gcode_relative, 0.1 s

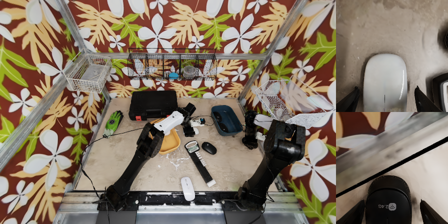R 316 -488 23, -18 -39 -90, -89 45 -2, 80. L 405 -102 24, 3 -43 -90, -100 -9 1, 77. Camera -46 63 795, 63 0 -78, 0 -100 0

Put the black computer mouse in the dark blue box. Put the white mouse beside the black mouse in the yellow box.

T1 G91 G1 X0.5 Y-0.1 Z0.2 A0.0 B0.0 C0.0 S80.8
T2 G91 G1 X0.1 Y-0.3 Z-0.1 A0.0 B0.0 C0.0 S77.7
